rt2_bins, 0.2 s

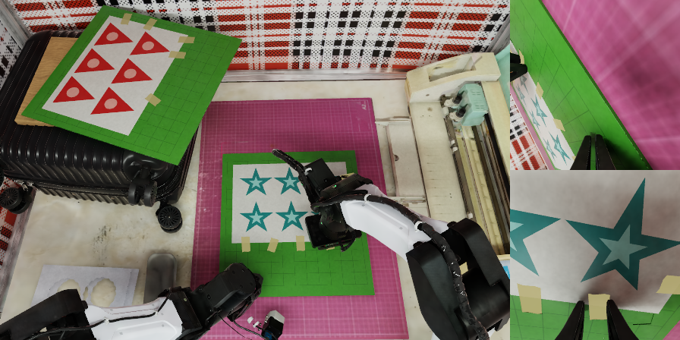R 295 -136 19, 1 0 -100, 23 -97 0, 24. L 205 19 19, 46 -47 -75, -53 53 -66, 3. Camera 9 -13 902, 46 4 -89, 1 -100 -4

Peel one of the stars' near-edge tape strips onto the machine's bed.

0 128 127 127 128 127 128 217 128 128 128 128 128 128 247
